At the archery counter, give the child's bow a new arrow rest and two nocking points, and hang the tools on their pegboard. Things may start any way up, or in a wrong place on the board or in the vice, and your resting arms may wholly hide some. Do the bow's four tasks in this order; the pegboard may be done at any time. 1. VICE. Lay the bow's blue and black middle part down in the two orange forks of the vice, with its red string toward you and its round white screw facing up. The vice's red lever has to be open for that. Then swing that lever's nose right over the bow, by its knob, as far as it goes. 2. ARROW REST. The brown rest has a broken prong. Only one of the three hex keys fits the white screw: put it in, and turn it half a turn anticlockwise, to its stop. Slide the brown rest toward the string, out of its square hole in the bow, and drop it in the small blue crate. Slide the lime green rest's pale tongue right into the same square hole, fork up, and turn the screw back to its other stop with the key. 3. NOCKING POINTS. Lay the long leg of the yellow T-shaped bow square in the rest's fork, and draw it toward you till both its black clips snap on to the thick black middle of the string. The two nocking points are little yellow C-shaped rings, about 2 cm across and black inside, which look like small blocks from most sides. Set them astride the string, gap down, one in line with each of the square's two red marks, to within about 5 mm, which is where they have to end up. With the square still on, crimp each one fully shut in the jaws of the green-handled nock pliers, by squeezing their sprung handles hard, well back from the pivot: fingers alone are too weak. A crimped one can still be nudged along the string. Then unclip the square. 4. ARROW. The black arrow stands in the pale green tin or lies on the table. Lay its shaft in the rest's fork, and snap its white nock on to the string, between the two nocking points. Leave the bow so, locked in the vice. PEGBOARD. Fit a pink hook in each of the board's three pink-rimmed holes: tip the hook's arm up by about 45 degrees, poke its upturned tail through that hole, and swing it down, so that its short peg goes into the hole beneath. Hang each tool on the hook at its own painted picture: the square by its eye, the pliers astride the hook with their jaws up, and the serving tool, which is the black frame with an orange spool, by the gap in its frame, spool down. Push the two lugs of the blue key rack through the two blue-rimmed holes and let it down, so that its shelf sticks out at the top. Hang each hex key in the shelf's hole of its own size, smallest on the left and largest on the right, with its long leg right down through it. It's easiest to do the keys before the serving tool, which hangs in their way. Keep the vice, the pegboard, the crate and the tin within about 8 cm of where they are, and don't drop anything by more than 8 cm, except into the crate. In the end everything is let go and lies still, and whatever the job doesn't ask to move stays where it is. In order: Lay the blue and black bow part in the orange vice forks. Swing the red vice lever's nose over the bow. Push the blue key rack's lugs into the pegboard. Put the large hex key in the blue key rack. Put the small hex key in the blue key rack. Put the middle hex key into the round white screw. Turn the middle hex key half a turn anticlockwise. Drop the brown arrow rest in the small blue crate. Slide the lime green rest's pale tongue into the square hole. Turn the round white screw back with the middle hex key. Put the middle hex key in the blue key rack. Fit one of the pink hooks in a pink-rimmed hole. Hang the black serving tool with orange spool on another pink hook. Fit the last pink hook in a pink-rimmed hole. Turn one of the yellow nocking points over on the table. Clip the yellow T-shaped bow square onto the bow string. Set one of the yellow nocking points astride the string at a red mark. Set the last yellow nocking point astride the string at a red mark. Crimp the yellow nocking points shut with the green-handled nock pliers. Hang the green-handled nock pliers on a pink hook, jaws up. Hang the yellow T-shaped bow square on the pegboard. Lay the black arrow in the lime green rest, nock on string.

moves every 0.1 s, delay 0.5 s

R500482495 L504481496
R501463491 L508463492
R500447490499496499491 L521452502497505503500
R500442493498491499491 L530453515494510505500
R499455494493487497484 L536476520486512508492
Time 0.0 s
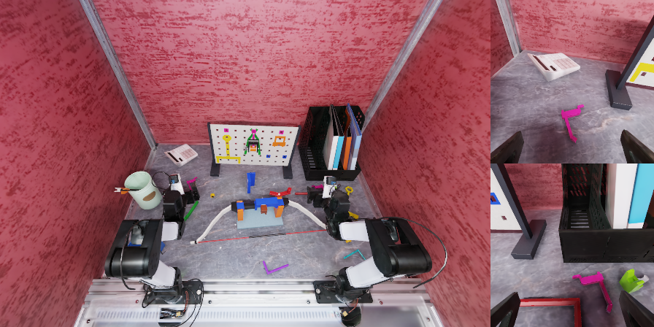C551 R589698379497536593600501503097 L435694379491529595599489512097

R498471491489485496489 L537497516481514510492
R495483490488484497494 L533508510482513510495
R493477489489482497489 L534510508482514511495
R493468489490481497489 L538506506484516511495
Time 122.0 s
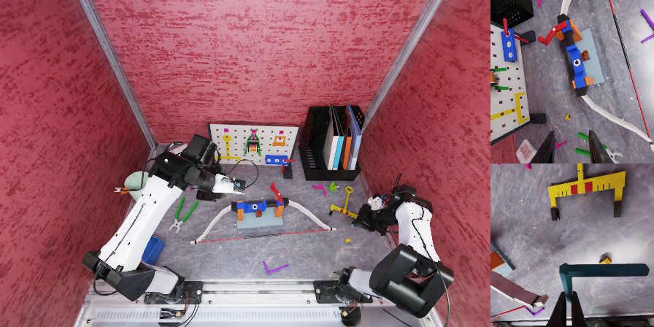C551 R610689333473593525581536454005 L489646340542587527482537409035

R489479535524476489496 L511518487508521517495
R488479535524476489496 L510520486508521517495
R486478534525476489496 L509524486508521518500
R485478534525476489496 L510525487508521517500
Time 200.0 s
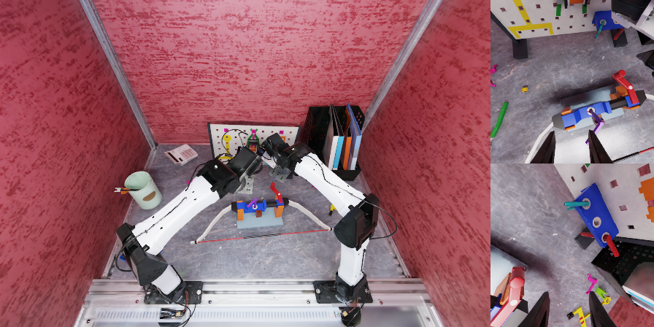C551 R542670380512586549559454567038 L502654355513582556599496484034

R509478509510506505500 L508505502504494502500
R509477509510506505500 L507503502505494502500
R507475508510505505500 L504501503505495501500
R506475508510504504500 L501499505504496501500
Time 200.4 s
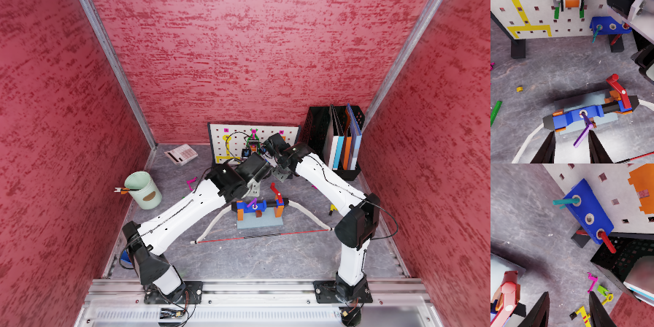C551 R544670382514585550563454562038 L506654354511580559599494489034

R506475507509503504500 L499500505504496502500
R506475507509503504500 L499500505503497502500
R505475506509503504500 L499500505503497502500
R505478506508502503500 L500501504502498502500
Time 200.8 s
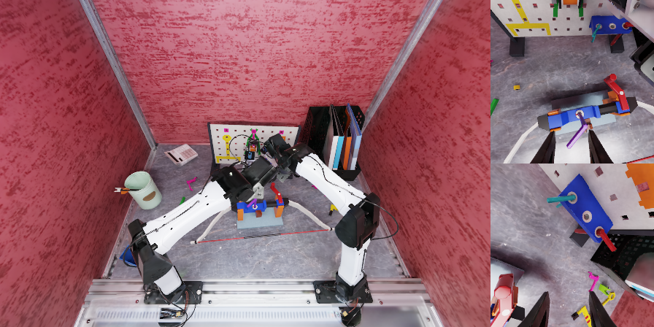C551 R545671382515585550566454559038 L508656353509579560600495492034

R502485504505501502500 L500500502
R501494503
R499501502 L501498500
R499501502 L501498500
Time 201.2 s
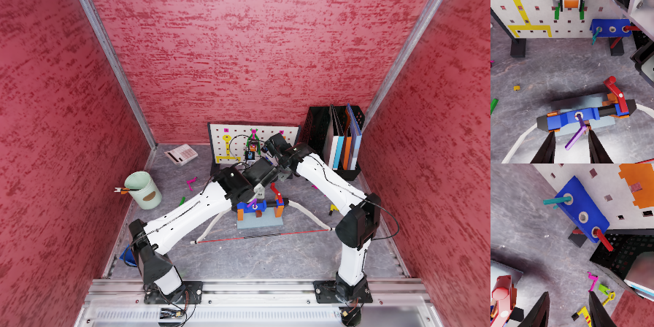C551 R545670383515584552568453557038 L508655353508578562600495494034

R498501501
R498501501
R498501501
R499501501
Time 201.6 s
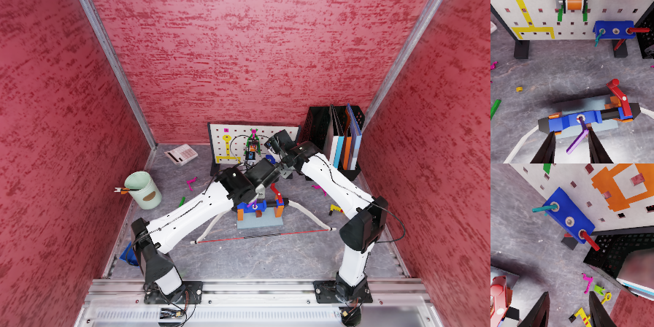C551 R546665384514582556570452553038 L508656354506578563600497495034

R499502501
R499504500
R499504500
R500505500
R500504500
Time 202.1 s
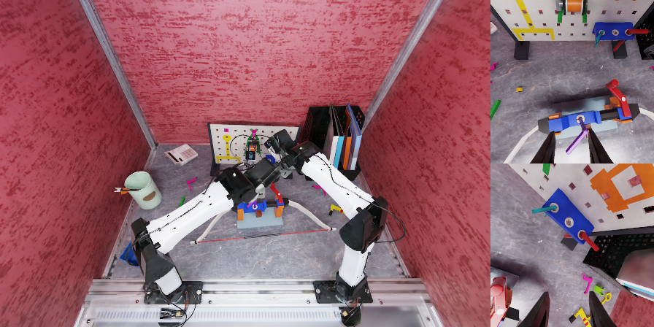C551 R546664384513581557570452553038 L508655354506577563600496496034

R506506502501505501500 L511508493502497499506
R512508505502511503500 L522516487504495498506
R517510507503515504500 L529522484506493498500
R520513507504518505500 L525532485506491499500
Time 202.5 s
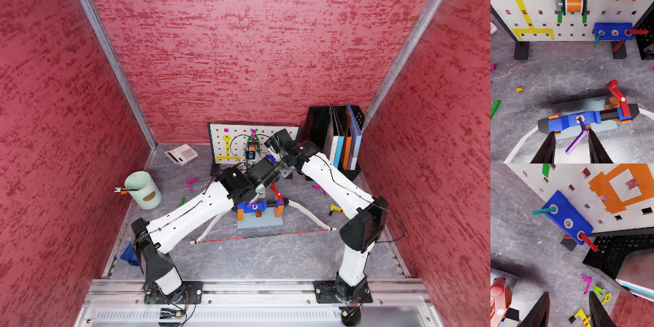C551 R546664384513581557570452553038 L508655354506577563600496496034

R520514506505519505500 L519535488507489499500
R519514506505519505500 L514535489507489499500
R519511506506519506500 L509537490507490499500
R520510506507520506500 L504539491506491499500
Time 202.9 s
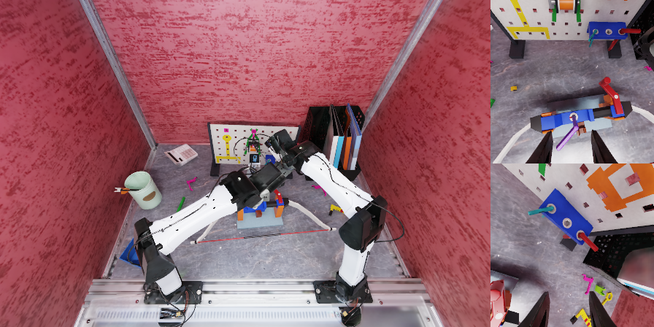C551 R547665385515581557573452549038 L514657351507576565600495496039

R520513504506520506500 L499541491505492500500
R520513503507520506500 L495541493504493501500
R520513502507520506500 L491542493503494502500
R520513501507520506500 L487543494502494503500
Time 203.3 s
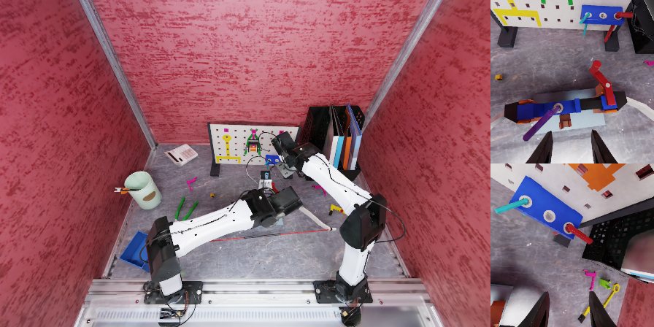C551 R553669387521580556582454535038 L522668345503573568600495501039

R522514500508522506500 L489529497502495503500
R524517500509525507500 L493516500502497502500
R526521497509527508500 L495505502502498501500
R526522496510528508500 L494503502
